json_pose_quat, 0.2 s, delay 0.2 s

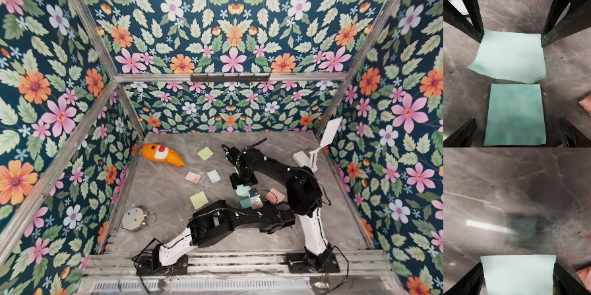R 321 -41 58, 0 0 -100, 23 -97 0, 73. L 228 -81 37, 70 20 -68, 31 -95 4, 91. Camera -122 62 893, 64 0 -77, -1 -100 -1
{"right": {"position": [0.321, -0.041, 0.058], "rotation": [0.001, -0.993, -0.117, 0.000], "gripper": 0.073}, "left": {"position": [0.228, -0.081, 0.037], "rotation": [0.044, -0.904, -0.152, -0.396], "gripper": 0.091}}

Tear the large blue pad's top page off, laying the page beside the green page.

{"right": {"position": [0.321, -0.042, 0.058], "gripper": 0.070}, "left": {"position": [0.226, -0.080, 0.011], "rotation": [0.063, -0.914, -0.140, -0.375], "gripper": 0.092}}
